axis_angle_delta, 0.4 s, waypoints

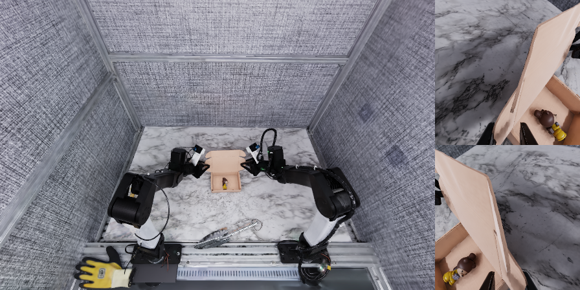R 390 -84 101, 44 76 -48, 75 -61 -27, 24. L 379 112 100, 50 -71 -49, -68 -67 29, 24. Camera -129 60 881, 64 -1 -77, 0 -100 1

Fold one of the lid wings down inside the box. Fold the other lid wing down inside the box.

right position: -0.9 -0.3 0.3; rotation: -0.30 0.06 -0.95 13.7; gripper: 1.8
left position: -0.7 0.1 0.3; rotation: 0.31 0.06 0.95 13.7; gripper: 1.8
